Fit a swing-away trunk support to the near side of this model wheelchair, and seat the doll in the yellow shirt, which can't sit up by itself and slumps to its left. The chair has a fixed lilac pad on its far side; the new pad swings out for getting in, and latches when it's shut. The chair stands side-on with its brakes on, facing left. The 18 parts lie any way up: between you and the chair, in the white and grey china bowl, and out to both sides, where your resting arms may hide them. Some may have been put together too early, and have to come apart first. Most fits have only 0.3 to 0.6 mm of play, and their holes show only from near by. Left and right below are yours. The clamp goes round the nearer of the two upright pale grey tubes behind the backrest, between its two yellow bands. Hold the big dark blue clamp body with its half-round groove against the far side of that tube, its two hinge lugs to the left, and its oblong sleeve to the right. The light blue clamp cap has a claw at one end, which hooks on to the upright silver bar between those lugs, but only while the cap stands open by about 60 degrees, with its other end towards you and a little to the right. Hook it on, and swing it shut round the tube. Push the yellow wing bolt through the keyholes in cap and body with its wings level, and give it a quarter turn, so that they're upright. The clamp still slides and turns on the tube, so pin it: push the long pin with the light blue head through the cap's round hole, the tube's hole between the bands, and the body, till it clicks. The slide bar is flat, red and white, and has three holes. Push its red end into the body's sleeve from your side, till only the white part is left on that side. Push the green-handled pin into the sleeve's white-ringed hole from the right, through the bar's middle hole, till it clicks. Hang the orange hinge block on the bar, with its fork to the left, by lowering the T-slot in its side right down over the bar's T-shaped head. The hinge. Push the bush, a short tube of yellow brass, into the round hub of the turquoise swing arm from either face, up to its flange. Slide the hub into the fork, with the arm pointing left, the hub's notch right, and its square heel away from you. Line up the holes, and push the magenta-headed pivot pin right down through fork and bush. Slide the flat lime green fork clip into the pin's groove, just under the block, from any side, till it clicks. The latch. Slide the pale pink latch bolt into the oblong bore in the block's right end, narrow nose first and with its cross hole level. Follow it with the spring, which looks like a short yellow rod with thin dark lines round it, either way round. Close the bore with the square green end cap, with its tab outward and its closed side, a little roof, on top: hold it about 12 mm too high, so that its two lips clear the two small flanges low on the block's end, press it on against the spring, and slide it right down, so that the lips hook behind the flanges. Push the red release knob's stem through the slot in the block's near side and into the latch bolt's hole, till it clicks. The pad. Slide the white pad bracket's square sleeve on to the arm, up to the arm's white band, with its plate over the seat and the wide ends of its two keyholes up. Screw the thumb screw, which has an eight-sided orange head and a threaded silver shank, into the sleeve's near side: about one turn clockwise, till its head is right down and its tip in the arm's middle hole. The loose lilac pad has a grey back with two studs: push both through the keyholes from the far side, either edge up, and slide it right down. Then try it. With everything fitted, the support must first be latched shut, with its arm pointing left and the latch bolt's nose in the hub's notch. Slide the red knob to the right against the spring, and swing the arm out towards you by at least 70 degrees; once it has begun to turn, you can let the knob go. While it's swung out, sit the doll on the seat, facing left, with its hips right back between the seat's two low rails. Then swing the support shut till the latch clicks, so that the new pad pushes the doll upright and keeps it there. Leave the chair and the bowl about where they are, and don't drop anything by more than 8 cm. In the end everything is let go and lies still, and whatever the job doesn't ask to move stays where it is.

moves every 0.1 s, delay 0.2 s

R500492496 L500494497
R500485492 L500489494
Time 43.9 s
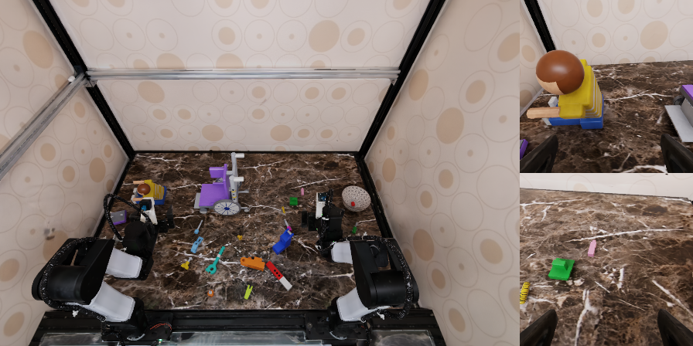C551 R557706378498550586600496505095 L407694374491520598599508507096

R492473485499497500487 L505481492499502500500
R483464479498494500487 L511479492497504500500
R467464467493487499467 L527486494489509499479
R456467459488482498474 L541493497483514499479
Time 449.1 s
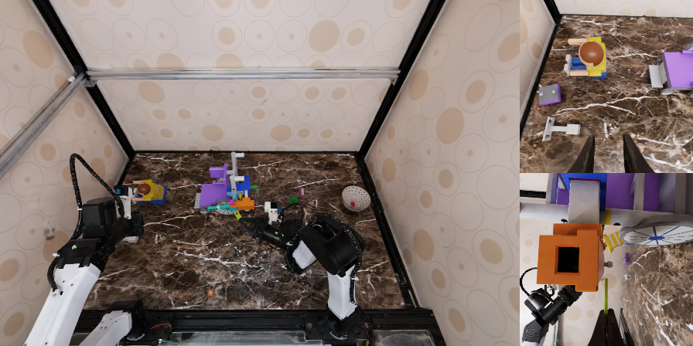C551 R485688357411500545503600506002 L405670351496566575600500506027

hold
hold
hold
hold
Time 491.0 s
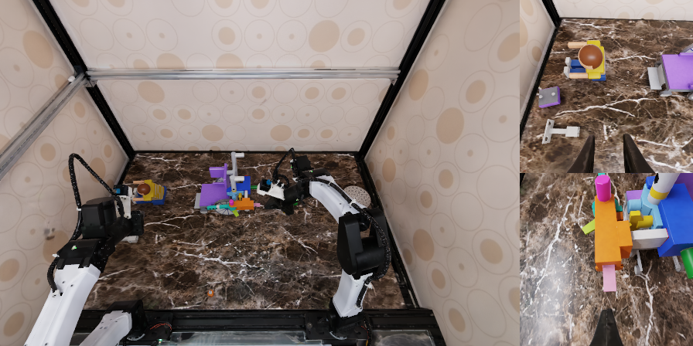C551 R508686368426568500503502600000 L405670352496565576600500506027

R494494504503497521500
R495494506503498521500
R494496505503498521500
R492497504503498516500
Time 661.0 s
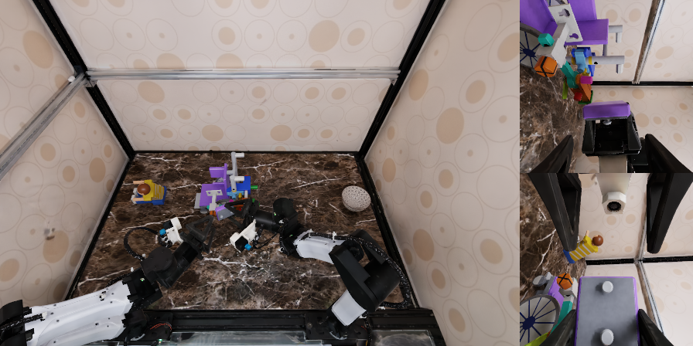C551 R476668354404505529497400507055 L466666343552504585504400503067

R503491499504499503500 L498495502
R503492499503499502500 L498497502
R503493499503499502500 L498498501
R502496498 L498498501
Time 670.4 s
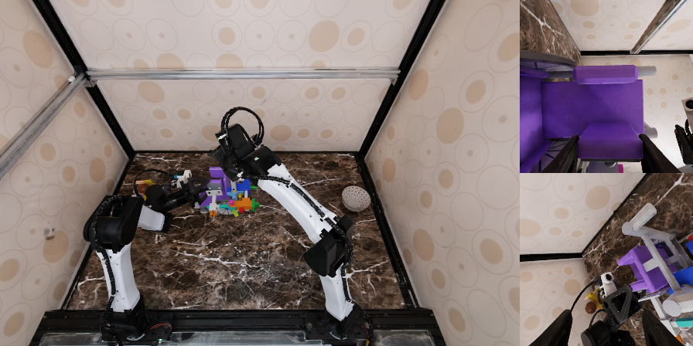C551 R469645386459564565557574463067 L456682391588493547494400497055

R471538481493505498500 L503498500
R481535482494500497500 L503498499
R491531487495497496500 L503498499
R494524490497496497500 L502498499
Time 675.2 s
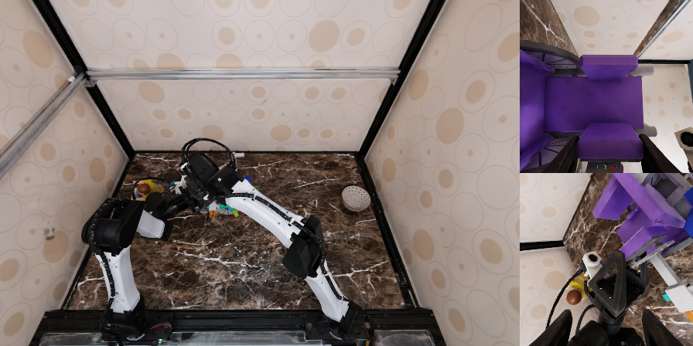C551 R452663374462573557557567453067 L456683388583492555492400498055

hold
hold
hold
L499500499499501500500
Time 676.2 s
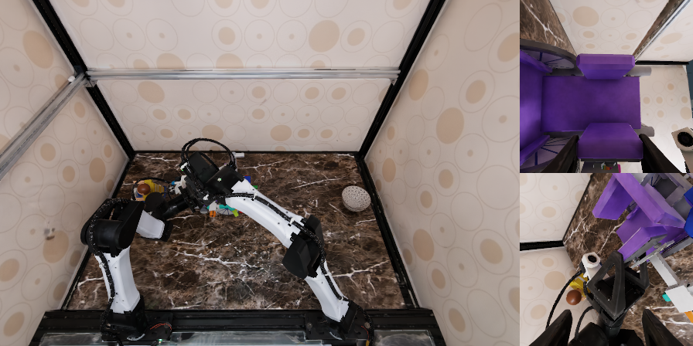C551 R452663374462573557557567453067 L456682387583492555491400498055

L501501496
L501503496
L501503497
L501503498
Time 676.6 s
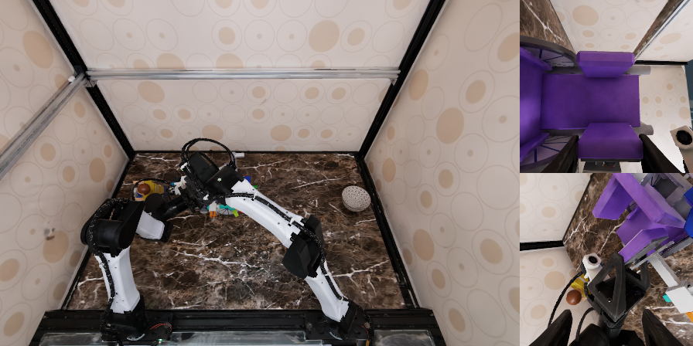C551 R452663374462573557557567453067 L455682387583491555490401499055

L501503498
L501503498
L501503499
L501503499
L501503499
L501503499
L501503499
L501503500
L500503500
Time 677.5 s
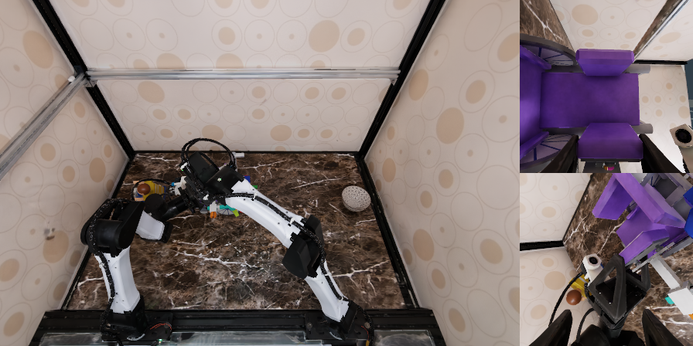C551 R452663374462573557557567452067 L456682386583491555490401498055

L500502500
L500502500
L500502500
L500502500
L500502500
L500502500
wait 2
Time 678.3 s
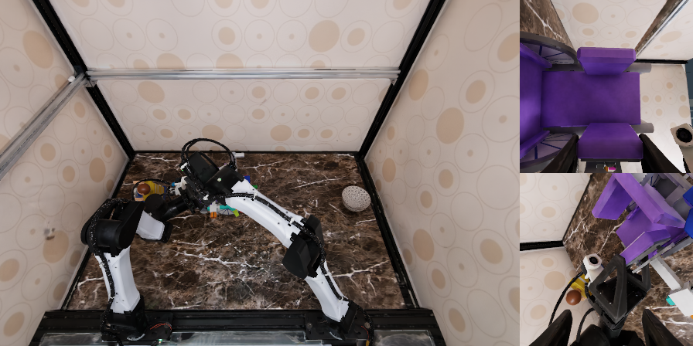C551 R452663374462573557557567452067 L456683386584491554490401499055

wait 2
L498500504
L498499506
L498499507
L498498506
L499498505
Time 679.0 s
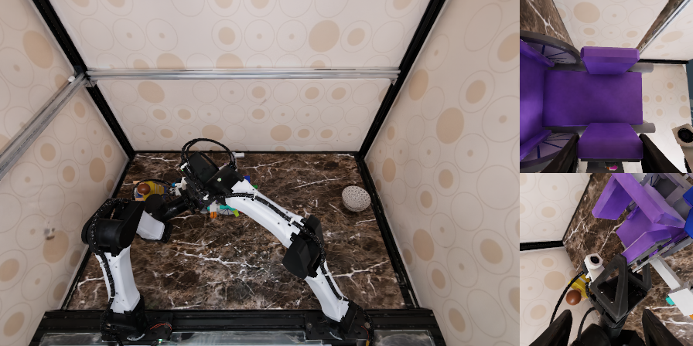C551 R452663374462573557557567452067 L456683386584491554490400499055

L498499505
L498498505
L498499505
L498499504
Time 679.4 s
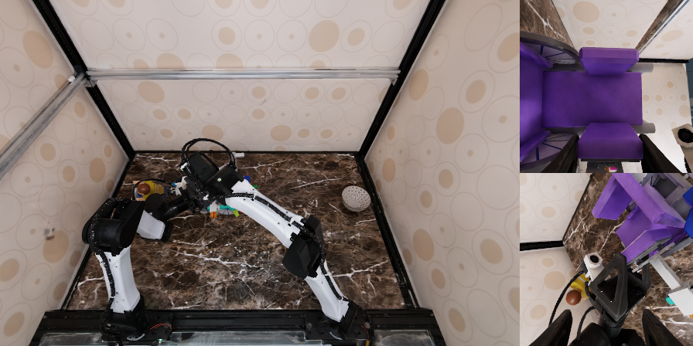C551 R452663374462573557557567452067 L456683386584491553490400499055

L498500503
L498501502
L498500502
L499500501
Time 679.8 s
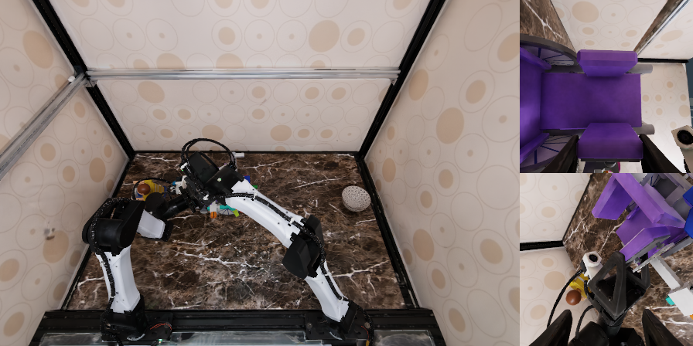C551 R452663374462573557557567452067 L456683387584491553490400499055

L499500501
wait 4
L500500497500497500500
L500501495500495500500
L500501494500494500500
L500498495501495501500
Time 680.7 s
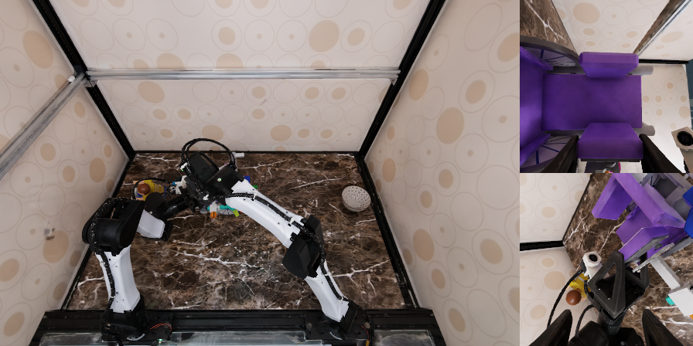C551 R452663374462573557557567452067 L455683387583492555490400500055

L502493496503497501500
L503491496504499501500
L503491495504499501500
L503491495504500501500
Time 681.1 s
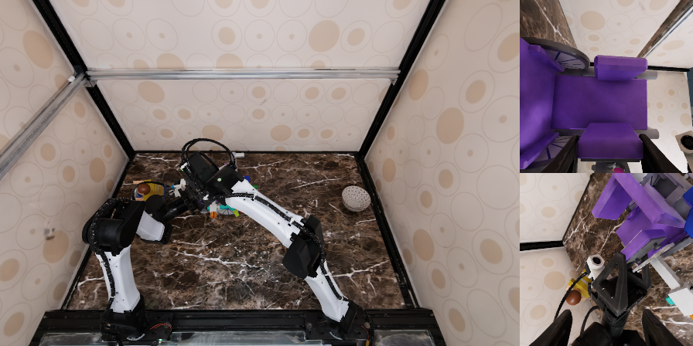C551 R452663374462573557557567452067 L454685387581493558490401502055

L503492496504500500500
L502494498
L501497499
L500498499
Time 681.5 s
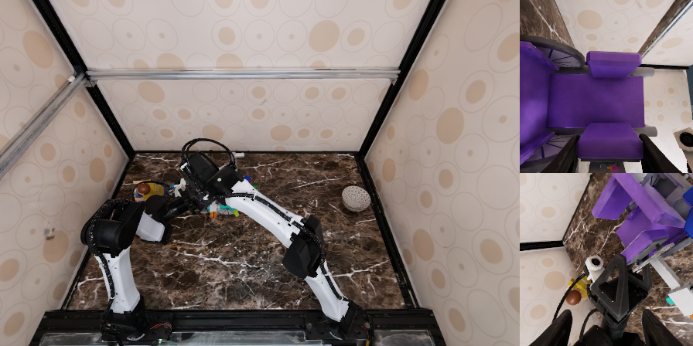C551 R452663374462573557557567452067 L455684386581492558491400500055

L500498499
hold
hold
hold
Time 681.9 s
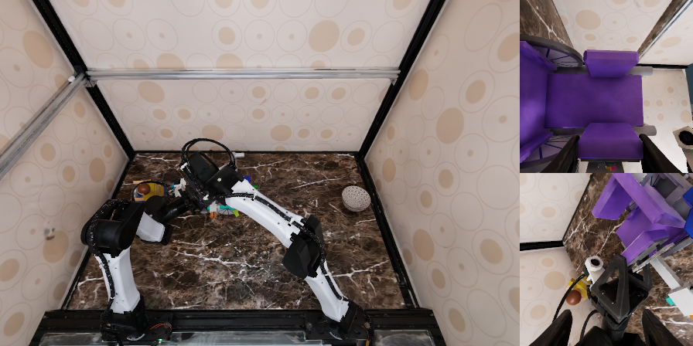C551 R452663374462573557557567452067 L455683386581492558491400499055

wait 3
L499501500499499500500
hold
L499501499
L499500498
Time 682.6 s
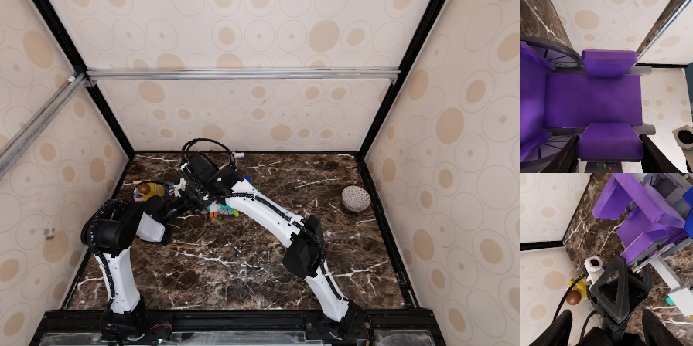C551 R452663374462573557557567452067 L455683386581491558490400499056

L500500498
L500499498
L500499498
L500500497
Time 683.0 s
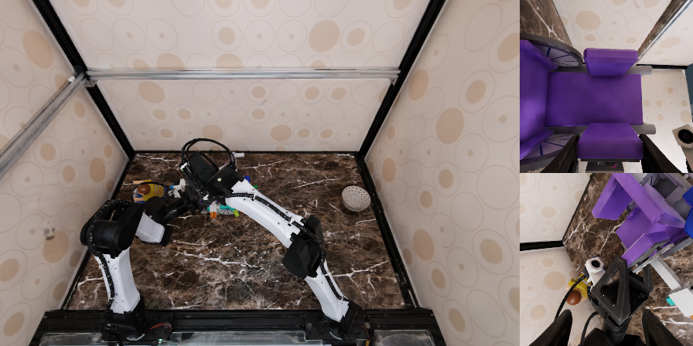C551 R452663374462573557557567452067 L455683385581492559490400499055

L501500498
hold
hold
hold
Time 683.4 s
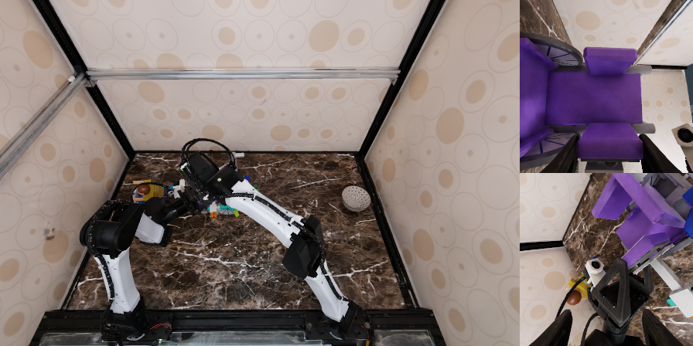C551 R452663374462573557557567452067 L455683385580492559490400499056

L500500502
L499500504
L498499507
L497499509500500500500
L498500508
L498502506
L499504505
L499504505
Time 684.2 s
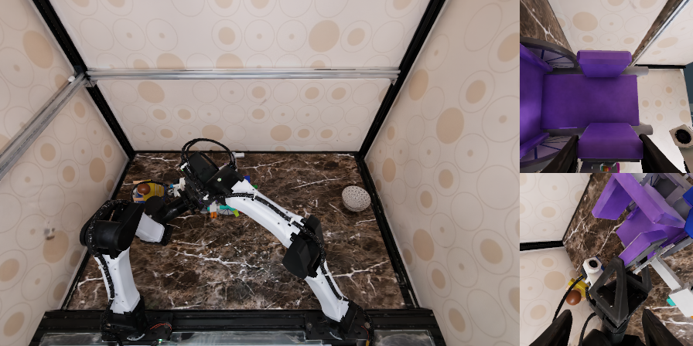C551 R452663374462573557557567452067 L455682386580491559490401497056

L499504505
L499504505
L499505504
L498506502
L498507501
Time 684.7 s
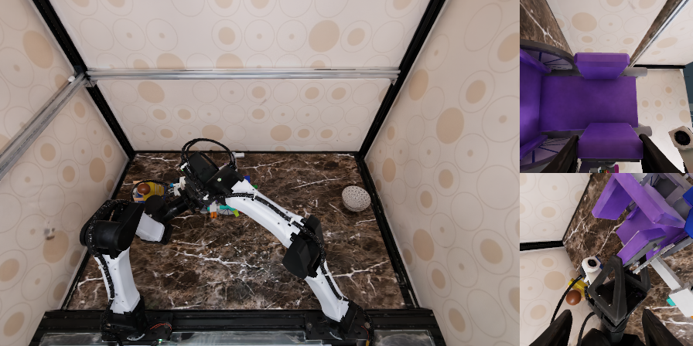C551 R452663374462573557557567452067 L455681387580490559490401497056

L498506501
L499504500
hold
hold
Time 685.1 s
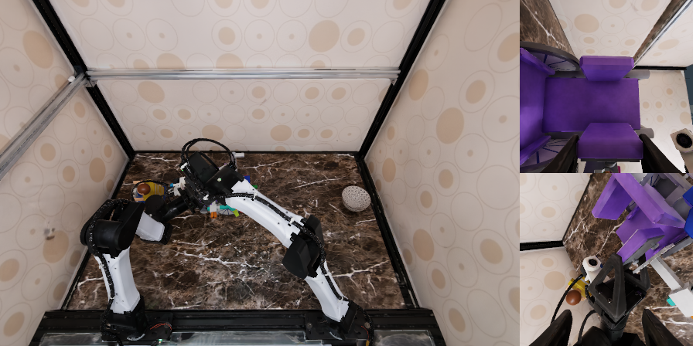C551 R452663374462573557557567452067 L455683387580492559490400499056

hold
L501500498
L503501497
L503501496
L503500494
L502501495
L501501495
L501499496
L502499496
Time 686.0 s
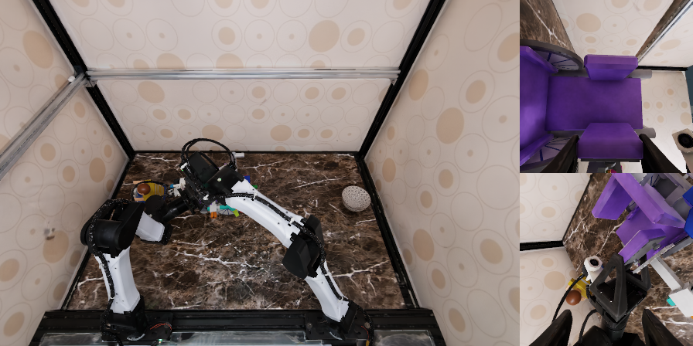C551 R452663374462573557557567452067 L455683387580492559490400500056

L502499496
L502499496
L501499496
L501497497
L502496498
L502496499
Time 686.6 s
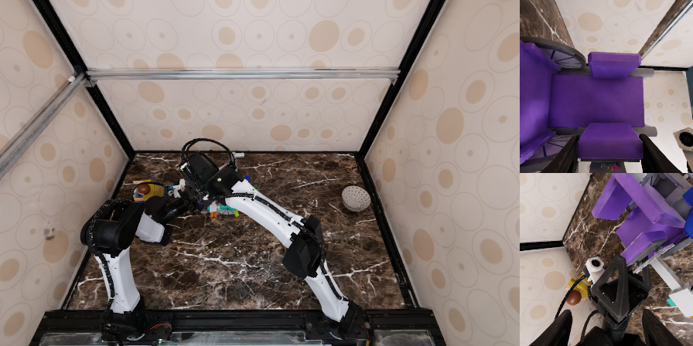C551 R452663374462573557557567452067 L455684386580493559491400500056

L501497500
L500497500
L500498500
L500498500
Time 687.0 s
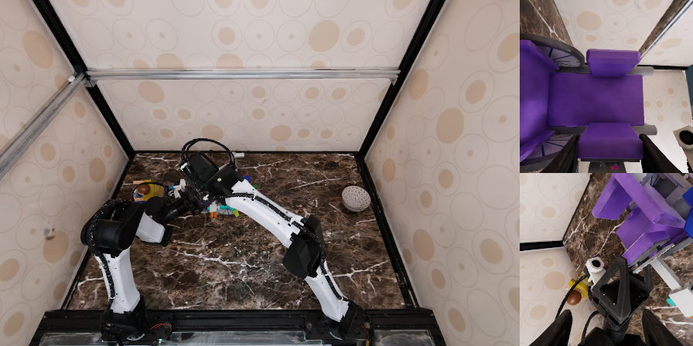C551 R452663374462573557557567452067 L455684386580492559490400500056

L500498500
L499498500
hold
hold
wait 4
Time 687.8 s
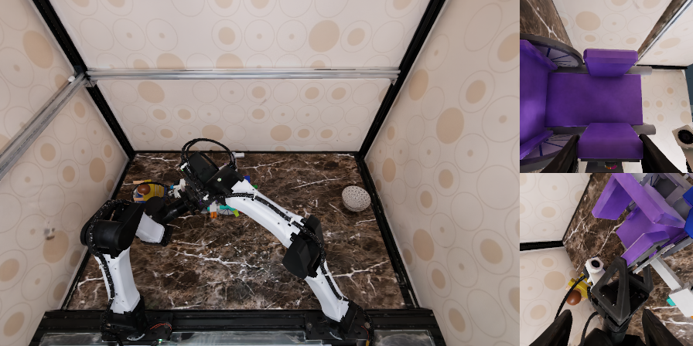C551 R452663374462573557557567452067 L455683385580492559490400499056

L498500501499499500500
L495499501499498499500
L495501501
L496503501
L500503500
L503504500
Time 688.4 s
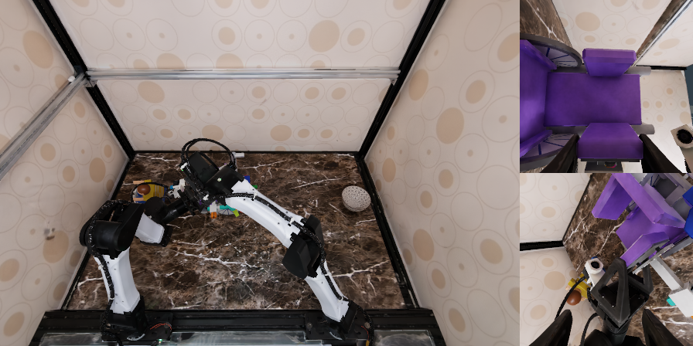C551 R452663374462573557557567452067 L455683385580492559490400499056

L504503500
L504502500
L504501499
L502499499
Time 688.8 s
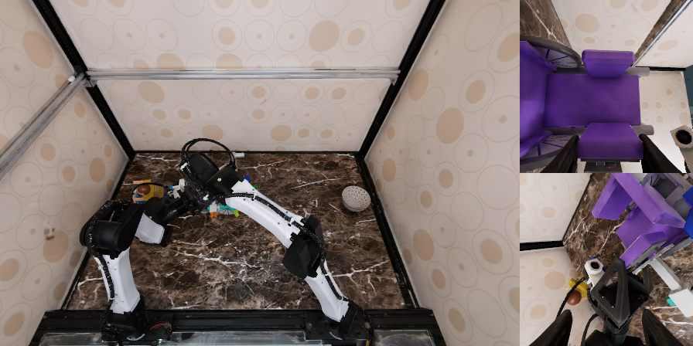C551 R452663374462573557557567452067 L455683385579491560490401499056

L498498500
L495498500
L494502500
L495506499
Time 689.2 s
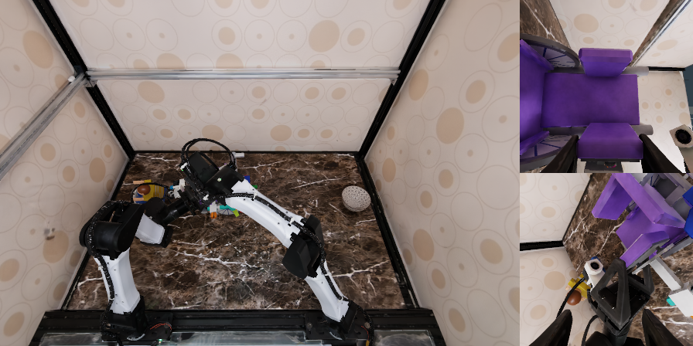C551 R452663374462573557557567452067 L455682385579490561490401498056

L497507499
L499508499
L503507498
L505507498
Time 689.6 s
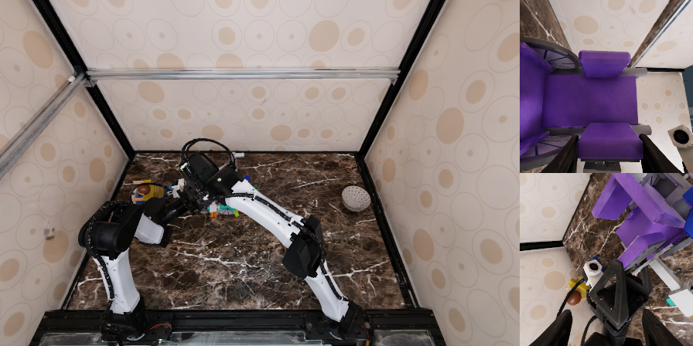C551 R452663374462573557557567452067 L454682385578491561490401498056

L505506498
L504505498
L503505498
L502504498
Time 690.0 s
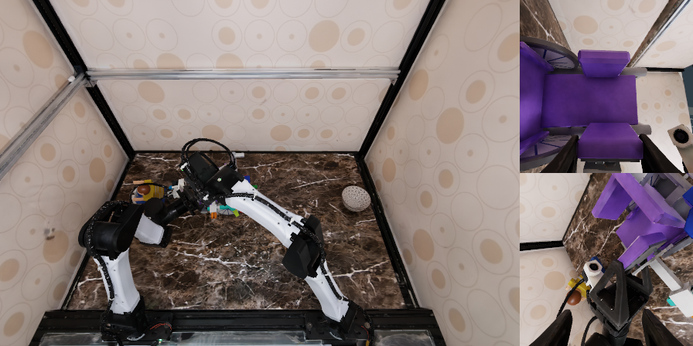C551 R452663374462573557557567452067 L455682385578491561490401498056

L501504498
L501505498
L502504498
L502504498
L501504498
L501504498
L502503498
L501503499
L501503500
L501502500
L501503500
L501503500
L501502500
L501502500
L501502500
L501502500
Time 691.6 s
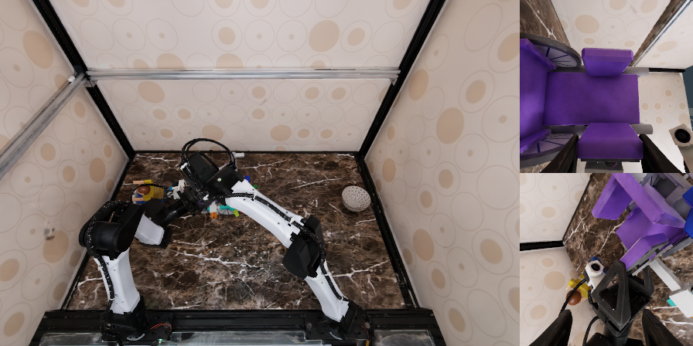C551 R452663374462573557557567452067 L455683385578491561489401499056

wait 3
L500500499501500501500
L500499498502500501500
L500499497
L500500496
L501500495
L502500495502501502500
L502499495502501502500
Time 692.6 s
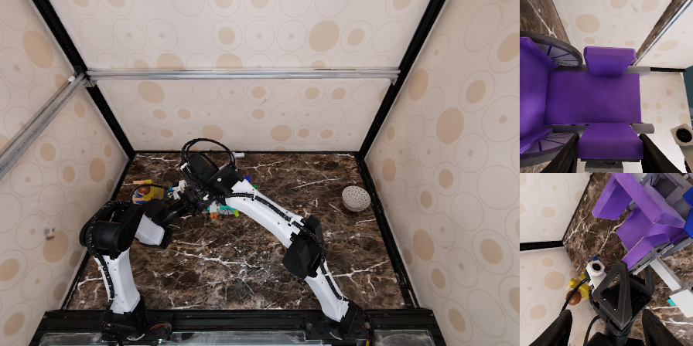C551 R452663374462573557557567452067 L455683384579492561490401500056

L502498496502501502500
L501498496
L501498496
L500498498502500501500
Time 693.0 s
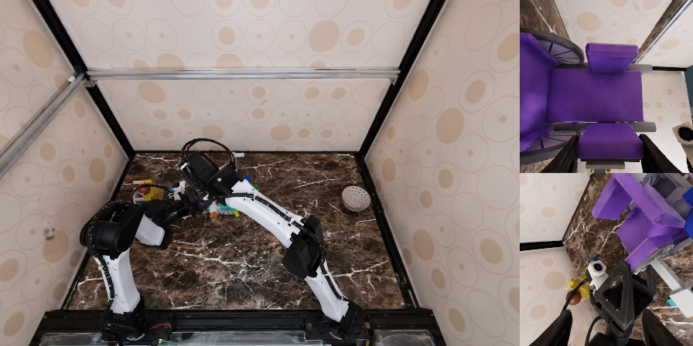C551 R452663374462573557557567452067 L455684384579492561490400499056

L498497500502499501500
L498497499
L498497499
L498497499
L498497499
L498497499
L498497499
L498497499
L499497500
L499497500
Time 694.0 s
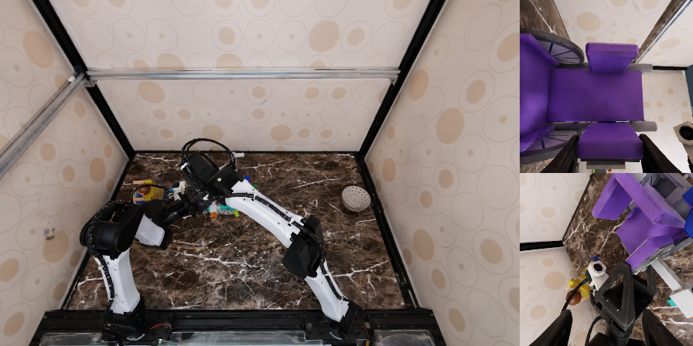C551 R452663374462573557557567452067 L455684384579492561491400499056

L499497500
L499498500
hold
hold
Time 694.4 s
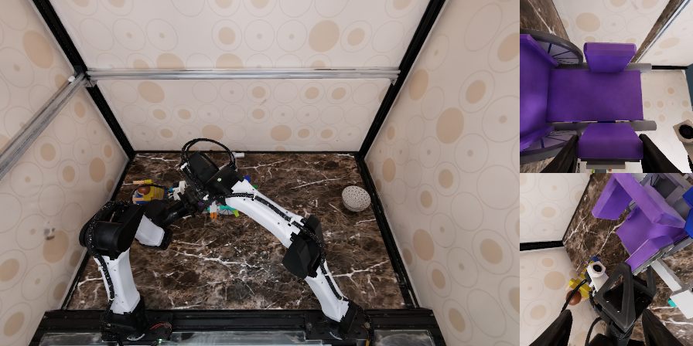C551 R452663374462573557557567452067 L455683383579492561491400498056

hold
L500501499499501500500
L501503498
L501505498498502500500
L501506498
L501507498
L502508498498502500500
L502510498497502501500
L502511498497502501500
L502512498497502501500
L502511498497502501500
L502511498497502501500
L502511498497502501500
L502511498497502501500
L502511498497502501500
L502511498497502501500
L502510498497502501500
L502507498
L501505498
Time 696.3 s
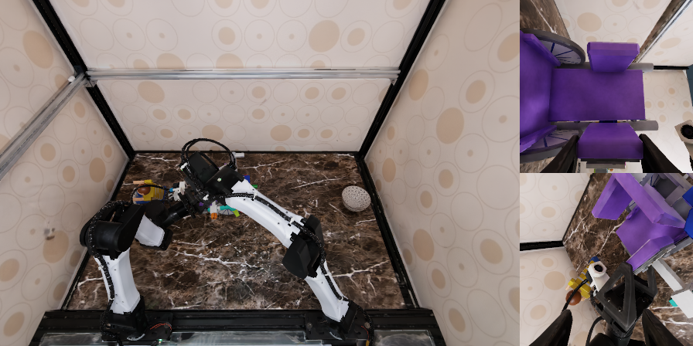C551 R452663374462573557557567452067 L455685383579493561492400499056

L501505498
L502505498
L502505498
L501505498
L502504498498502499500
L502503498497502498500
L502504498496502498500
L502506497496502499500
L503507497496502499500
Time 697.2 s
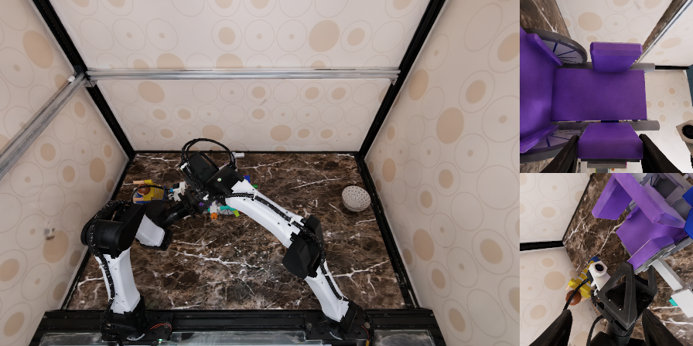C551 R452663374462573557557567452067 L455685383579492560491400499056

L503506497496502499500
L503507497496502499500
L503507497496502499500
L503506497496502499500
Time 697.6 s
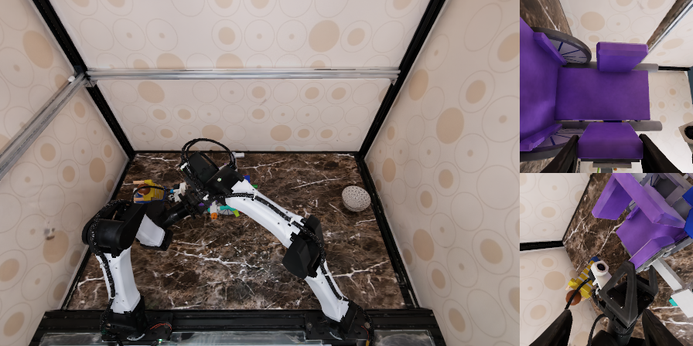C551 R452663374462573557557567452067 L455686383580493560491400500056

L503506497496502500500
L503506497496502500500
L503506497496502500500
L503506497496502500500
L503506497496502500500
L503506497496502500500
L503505497496502500500
L503506497496502500500
L503505497496502500500
L502503499498501500500
L500500500500500500500
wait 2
L500500500499500500514
L500500500499500500510
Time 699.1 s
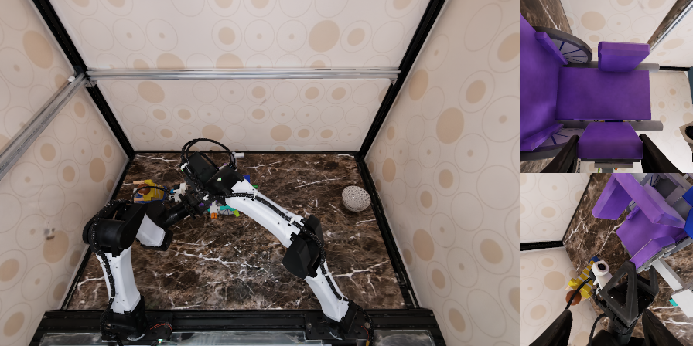C551 R452663374462573557557567452067 L455687383580493560491400500056

L499499501500499500506
L497495505502497500500
L497495505502497500500
L497495504502497500500
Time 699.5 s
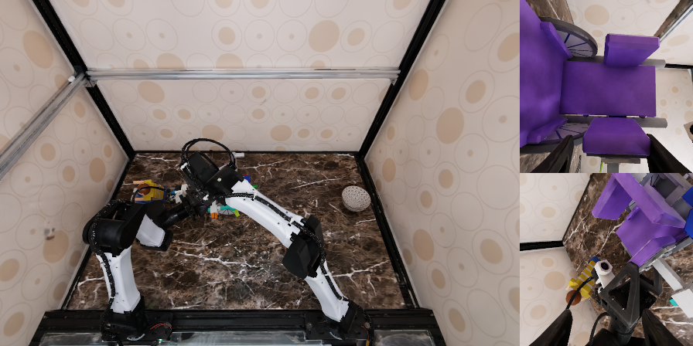C551 R452663374462573557557567452067 L456688382582495558492400503066

L498495504501497499500
L498495504501497499500
L498495504501497499500
L498495503
L498495503
L499495503
